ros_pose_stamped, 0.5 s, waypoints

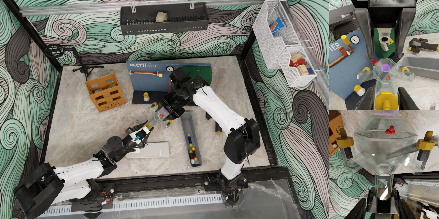R 274 -32 208, -12 64 -76, -70 -59 -39, 43. L 236 28 183, 67 -74 -9, -70 -59 -40, 34. Camera -103 -26 992, 46 -2 -89, -7 -100 -1
right_pose: {position: {x: 0.2742, y: -0.0317, z: 0.2081}, orientation: {x: -0.873, y: 0.340, z: 0.185, w: 0.297}}
right_gripper: {position: 0.0426}
left_pose: {position: {x: 0.2363, y: 0.0284, z: 0.1827}, orientation: {x: 0.600, y: -0.433, z: 0.658, w: 0.140}}
left_gripper: {position: 0.0340}

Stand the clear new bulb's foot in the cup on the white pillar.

right_pose: {position: {x: 0.2723, y: -0.0135, z: 0.1820}, orientation: {x: -0.871, y: 0.354, z: 0.169, w: 0.296}}
right_gripper: {position: 0.0430}
left_pose: {position: {x: 0.2365, y: 0.0283, z: 0.1814}, orientation: {x: 0.601, y: -0.434, z: 0.657, w: 0.139}}
left_gripper: {position: 0.0234}
